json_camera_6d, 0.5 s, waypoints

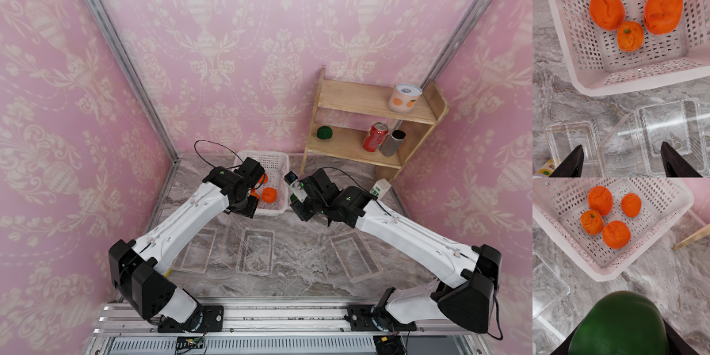R 115 84 680, -27 6 96, 74 -62 25, 58. L -92 102 681, -7 34 94, 95 32 -4, 70. Camera 798, 0 -63 -77
{"right": {"position": [0.115, 0.084, 0.680], "rotation": [-0.612, -0.781, -0.121, 0.743, -0.621, 0.251], "gripper": 0.058}, "left": {"position": [-0.092, 0.102, 0.681], "rotation": [0.317, -0.885, 0.342, 0.946, 0.323, -0.042], "gripper": 0.070}}

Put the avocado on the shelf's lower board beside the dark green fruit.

{"right": {"position": [0.174, 0.018, 0.678], "rotation": [-0.393, -0.899, -0.194, 0.909, -0.412, 0.066], "gripper": 0.050}, "left": {"position": [-0.119, 0.155, 0.614], "rotation": [0.225, -0.942, 0.248, 0.968, 0.245, 0.052], "gripper": 0.071}}
